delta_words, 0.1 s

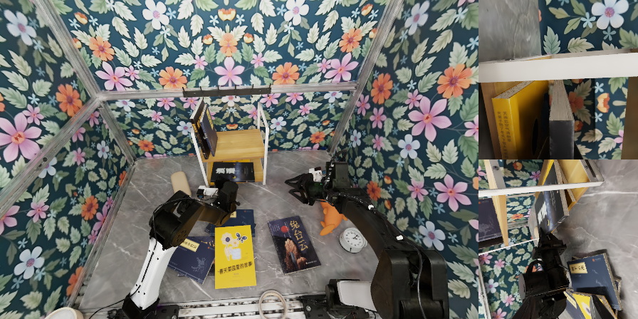R 185 621 461, -69 50 52, 40 86 -30, 44. L -108 738 602, -30 15 94, 2 -99 17, 12. Camera 821, -1 71 70, 100 2 0

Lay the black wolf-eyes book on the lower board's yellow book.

R right 0 open 1 L left 4 down 3 away 22 tipaway 0 close 12
